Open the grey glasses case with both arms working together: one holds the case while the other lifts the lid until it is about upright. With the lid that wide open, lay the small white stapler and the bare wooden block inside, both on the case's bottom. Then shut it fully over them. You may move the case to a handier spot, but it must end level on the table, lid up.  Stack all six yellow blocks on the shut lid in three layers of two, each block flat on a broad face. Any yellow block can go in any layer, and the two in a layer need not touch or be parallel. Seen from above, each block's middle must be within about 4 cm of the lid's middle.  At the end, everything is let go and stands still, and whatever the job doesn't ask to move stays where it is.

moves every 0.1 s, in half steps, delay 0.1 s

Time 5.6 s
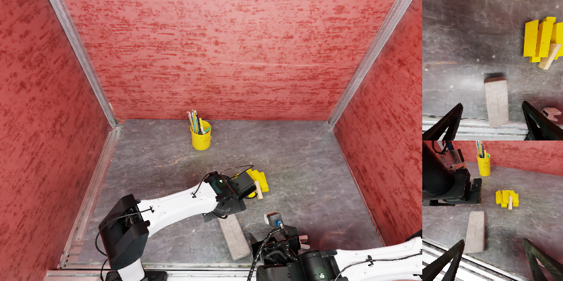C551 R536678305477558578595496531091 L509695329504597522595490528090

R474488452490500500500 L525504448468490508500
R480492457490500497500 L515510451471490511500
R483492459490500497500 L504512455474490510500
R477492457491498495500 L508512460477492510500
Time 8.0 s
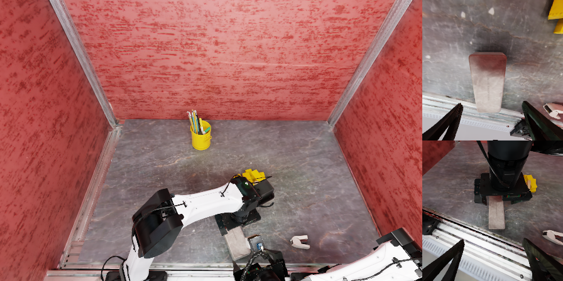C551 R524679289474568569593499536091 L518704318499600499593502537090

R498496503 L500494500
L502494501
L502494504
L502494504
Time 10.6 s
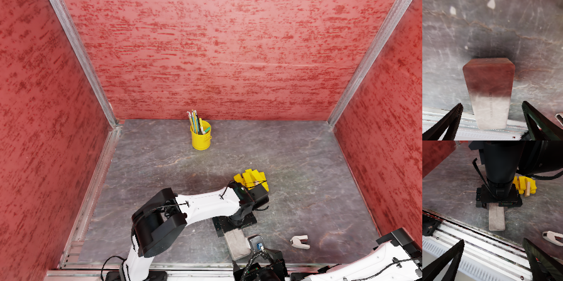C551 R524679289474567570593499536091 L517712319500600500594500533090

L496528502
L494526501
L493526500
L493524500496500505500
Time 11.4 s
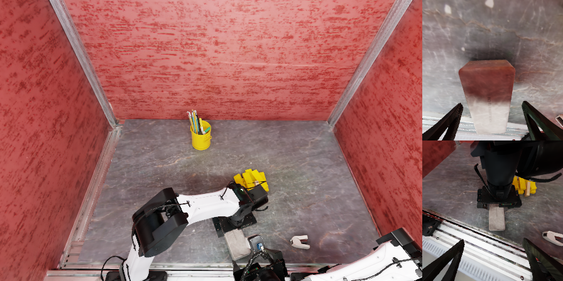C551 R524679289474567570593499536091 L517714320501600500594499533090

L497510498
hold
hold
hold
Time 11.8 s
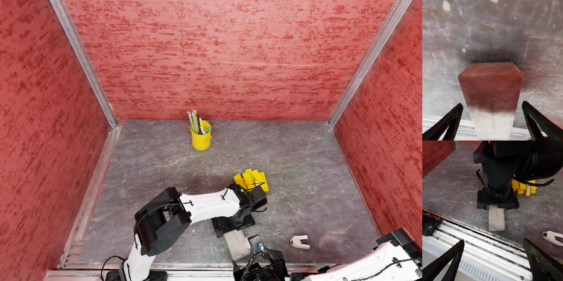C551 R524679289474567570593499536091 L516716319499600499595501533090

hold
L501498498500500500493
L501498498500500500493
L501498498500500500486
L501498498500500500486
L501498498500500500486
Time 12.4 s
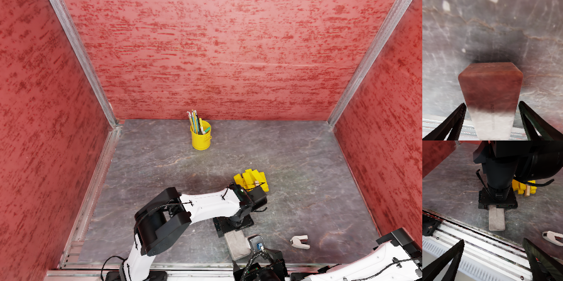C551 R524679289474567570593499536091 L516716319499600499595501533077

L501498498500500500486
L501498498500500500486
L503498500500500500489
L503498500500498500493
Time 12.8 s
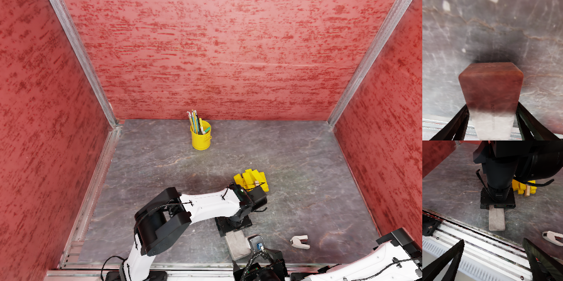C551 R524679289474567570593499536091 L516716319499600499595501533067

L502498501500498500493
L499486504500500500493
L497474510
R493518522 L486474535
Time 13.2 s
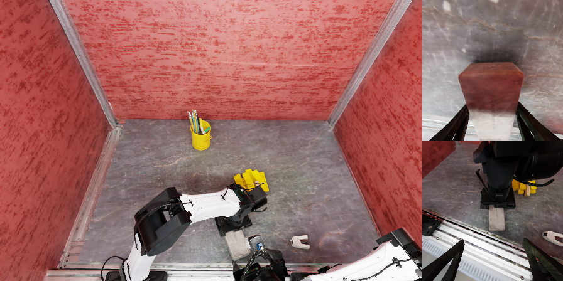C551 R524679289474567570593499536091 L516715319499600499595501533066

R485536546 L474480560
R486540547 L471488558
R482542547 L467492563
R471538541498492503500 L468494564
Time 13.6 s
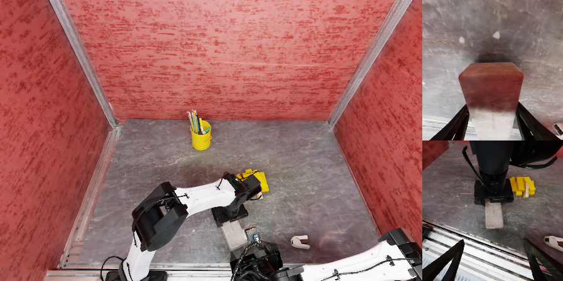C551 R523684296477566571594497533091 L512713329499600499593501536066

R469544547495494504500 L466494574
R476534535495494504500 L472494559
R471536531495492504500 L471494561
R469542534496492502500 L470494562
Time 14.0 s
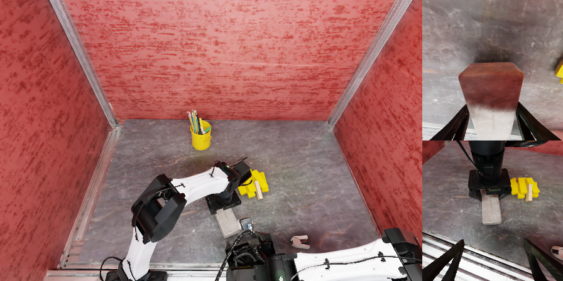C551 R521688304478567571595497532091 L507713338499600499593501536066

R469554547496494502500 L467494576
R475546536497494500500 L471494561
R469546537498492503500 L471494554
R463546542496492505500 L475494546
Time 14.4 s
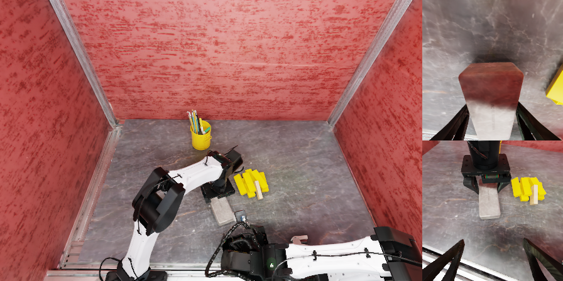C551 R518695312480567571595496531091 L502714349500600499593501536066

R463552548496492505500 L478494549
R465554552496494505500 L483494535
R464548543496492505500 L488494519
R464540538497492508500 L495494504
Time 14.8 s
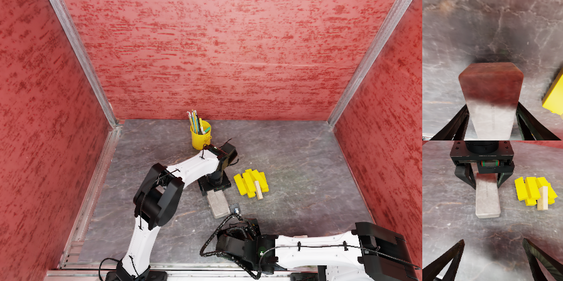C551 R515702320481568571595495530091 L499714356499600499594501534066

R468534531497492508500 L499494502
R473524519497492508500 L500494503
R476520515498492506500 L503494502
R480520513498492506500 L502494504
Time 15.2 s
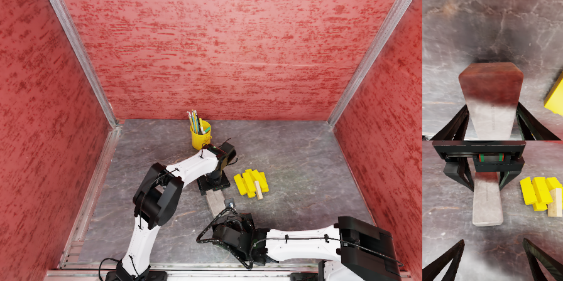C551 R512707326480568571595496531091 L499714356499600498594501533066

R483520512498494506500 L500496503
R484518511498494506500
R485518509498494503500
R485518509498496503500
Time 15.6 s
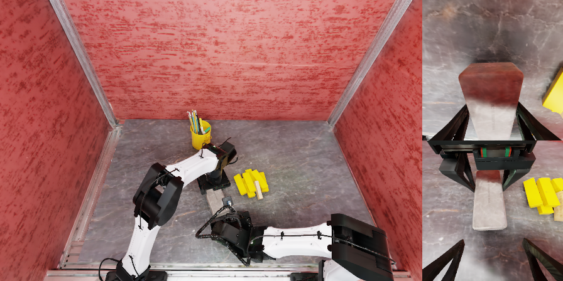C551 R510709329479567571595497532091 L499713356499600499595501533067

R487518510498496503500
R485512506498496506500
R485504503497496508500
R486500499497496508500
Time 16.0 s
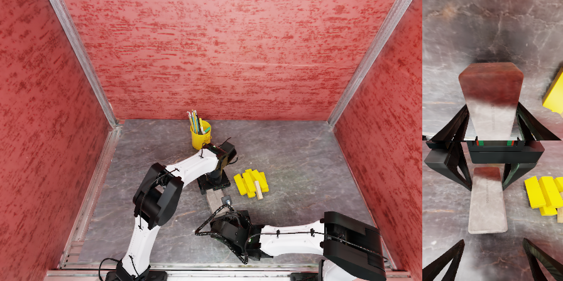C551 R511711330480568571595496531091 L499713356499600499595501533067

R487500497498496506500
R487500497498496506500
R487500497498496506500
R488500499499496504500
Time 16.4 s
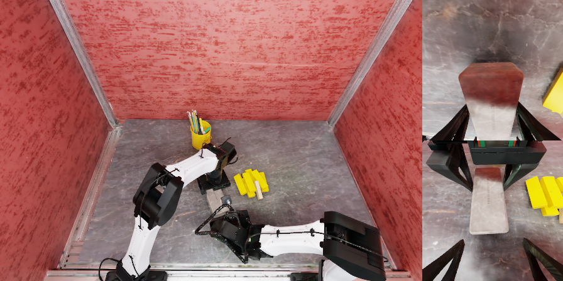C551 R510711330479568570595497532091 L499713356499600499595501533067

R493502500
R496502499
hold
R503504500
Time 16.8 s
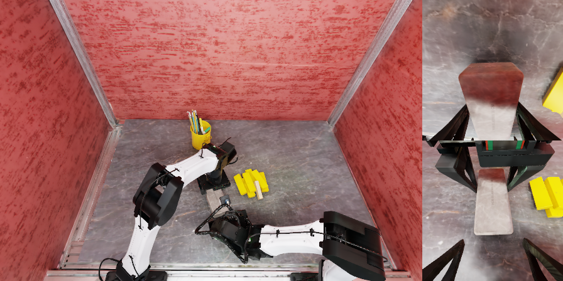C551 R508711330476568570594499533091 L499713356499600499595501533067

R503502500
R503502500
R504502498
R504502498
R503502500
R504502501
R504502501
R503502500
R503502500
R503502500
R503502500
R503502500
R503502500
R503502500
hold
R502512501512500504495
R502524501524500508495
R501530506536500512500
R487520507543500520500
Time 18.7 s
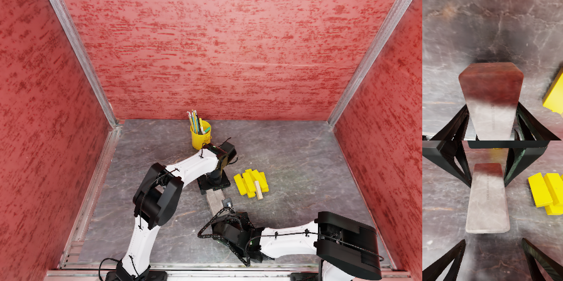C551 R511716330478566572594496533086 L499713356499600499595501533067

R472490514537500524500
R470486520530500520500
R477490520522500514500
R481492518519500512500
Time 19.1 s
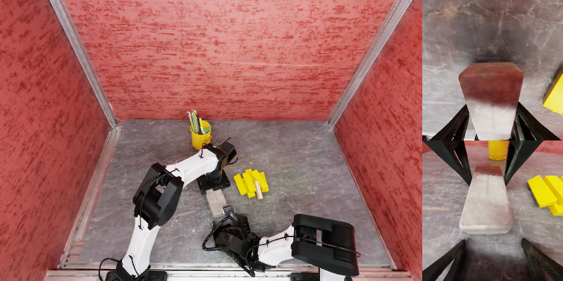C551 R510720332473551582594497533086 L499713356499600499595501533067

R487494517514500508500
R488494519509498505500
R490496520505498504500
R491498521
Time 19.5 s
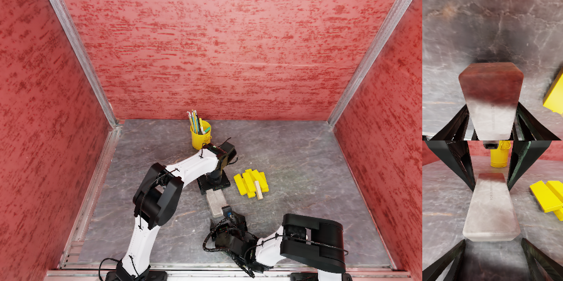C551 R508720334472546584594498533086 L499713356499600499595501533067

R488500516
R485500509
R485498503
R486498502
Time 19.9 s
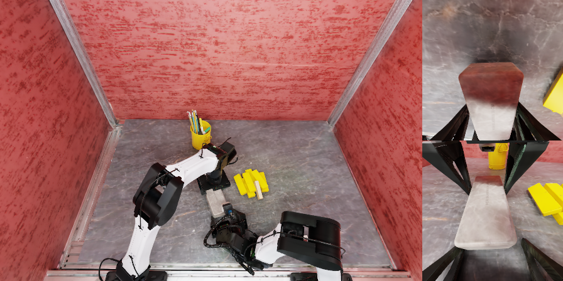C551 R509720336472545585595498532086 L499713356499600499595501533067

R486500502
R486500502
R487500500
R491500498
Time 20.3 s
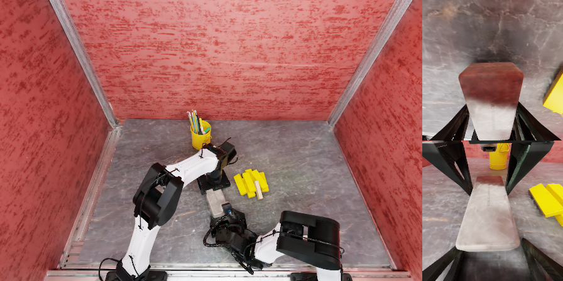C551 R508720336471545585594498533086 L499713356499600499595501533067

R496500499
hold
hold
hold
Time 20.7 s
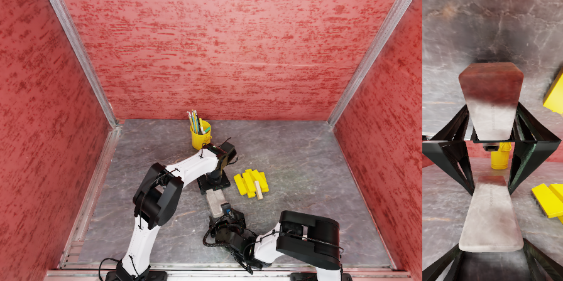C551 R507720336470545584594499534086 L499713356499600499595501533067

hold
R500498500500502500493
R500498500500502500493
R500498500500502500486
R502500501500502500486
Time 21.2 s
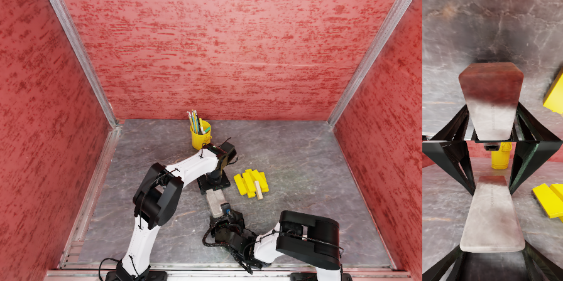C551 R507720336470545584594499534075 L499713356499600499595501533067

R503498500500502500486
R504500501501502498487
R504498501501502498489
R504498501501502498493
